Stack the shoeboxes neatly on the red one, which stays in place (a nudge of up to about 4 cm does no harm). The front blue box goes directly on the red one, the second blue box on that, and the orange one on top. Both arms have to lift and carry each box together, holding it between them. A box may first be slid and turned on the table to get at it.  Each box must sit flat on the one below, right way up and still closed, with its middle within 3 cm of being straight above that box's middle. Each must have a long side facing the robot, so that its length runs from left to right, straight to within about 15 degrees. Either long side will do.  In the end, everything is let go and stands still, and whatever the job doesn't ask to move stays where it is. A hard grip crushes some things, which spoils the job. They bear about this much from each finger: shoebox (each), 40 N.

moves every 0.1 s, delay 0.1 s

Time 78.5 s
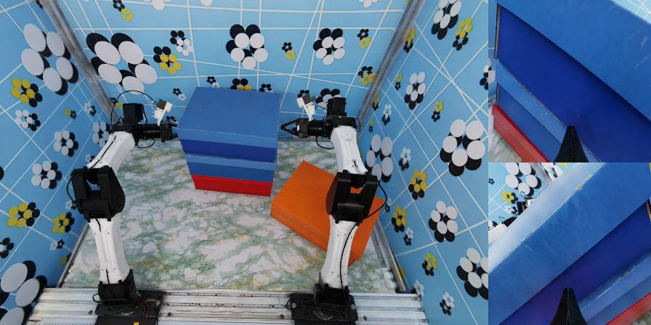C551 R534646410407522530538561570000 L443654416593522529537454419000

R515519508492505499500 L491487511509498501500
R513520507492505499500 L492488510509498501500
R512522506491505499500 L493488510509498501500
R512521506491505499500 L494488509509498501500
R512518505492504498500 L494488509509498501500
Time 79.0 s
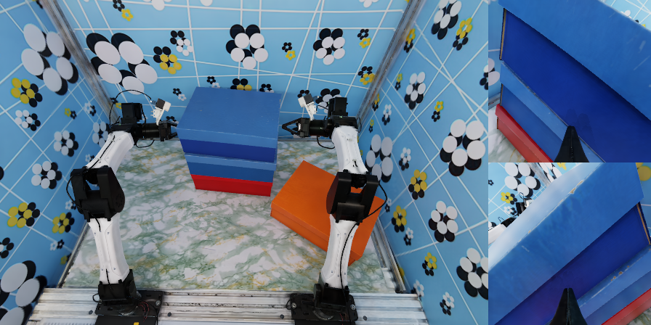C551 R536646411408522531538561569000 L441653416593522530537455419000

R511518505492504498500 L494489509508498501500
R508516505493503498500 L496491507506499501500
R504512503496502498500 L498494505504499501500
R501504502 L500499502
L500503501
